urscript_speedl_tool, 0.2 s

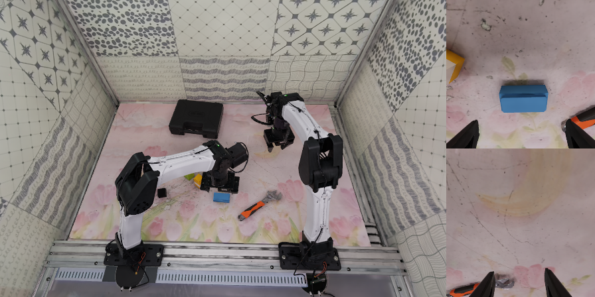R 196 791 546, 1 100 -4, 98 -1 19, 52. L -28 830 380, 0 100 -1, 99 0 -12, 88. Camera 898, -2 82 57, 100 2 0

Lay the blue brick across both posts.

speedl(in_tool([0.000, 0.000, 0.000, 0.00, 0.00, 0.00]), a=5) # right
rq_move(113) # right
speedl(in_tool([0.000, 0.003, 0.015, 0.00, 0.02, -0.05]), a=5) # left
rq_move(13) # left
